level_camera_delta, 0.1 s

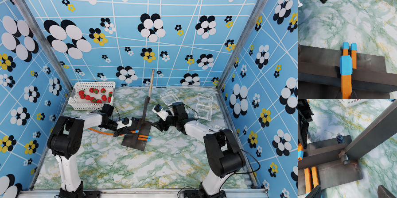R 37 794 474, -73 57 38, 48 3 87, 68. L -115 846 425, 86 51 -10, -11 -1 -99, 11. Camera 909, -1 78 62, 100 1 0

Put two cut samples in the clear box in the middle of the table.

R503534433491472473501 L500500500500500500495
